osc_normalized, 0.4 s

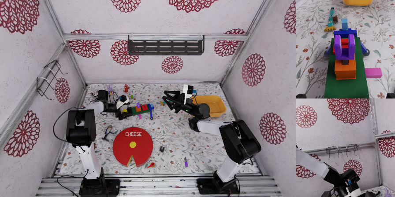R 349 -34 329, 27 88 38, 96 -24 -13, 37. L 426 176 107, 24 -87 -43, -97 -24 -5, 84. Camera -129 61 885, 64 -1 -77, -1 -100 0

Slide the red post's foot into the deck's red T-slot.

[0.000, 0.000, 0.000, 0.000, 0.000, 0.000, 0.14, 0.235, 0.072, 0.186, 0.149, 0.011, 0.269, -0.95]
